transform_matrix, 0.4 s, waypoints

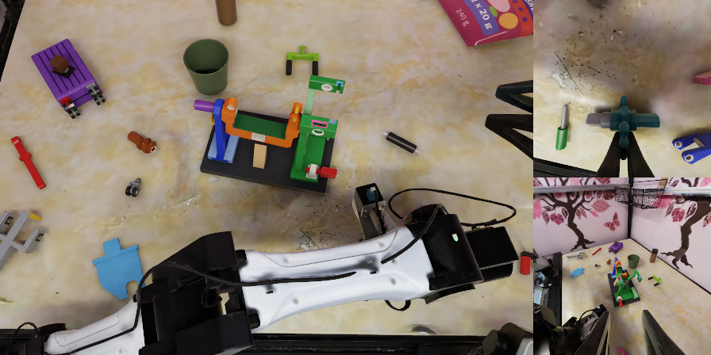R 249 -230 325, 44 85 -30, 89 -46 0, 38. L 149 -144 43, 25 7 -97, 26 -96 0, 8. Camera -2 12 712, 41 1 -91, 1 -100 -1
right matrix: 0.137 0.886 0.443 0.249 0.266 -0.463 0.845 -0.230 0.954 0.002 -0.299 0.325; gripper: 0.038
left matrix: 0.932 0.264 0.249 0.149 0.255 -0.964 0.070 -0.144 0.259 -0.002 -0.966 0.043; gripper: 0.008

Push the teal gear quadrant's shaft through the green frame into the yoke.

right matrix: 0.137 0.886 0.443 0.249 0.266 -0.464 0.845 -0.230 0.954 0.002 -0.299 0.325
left matrix: 0.933 0.264 0.243 0.148 0.257 -0.964 0.061 -0.145 0.251 0.006 -0.968 0.084; gripper: 0.000
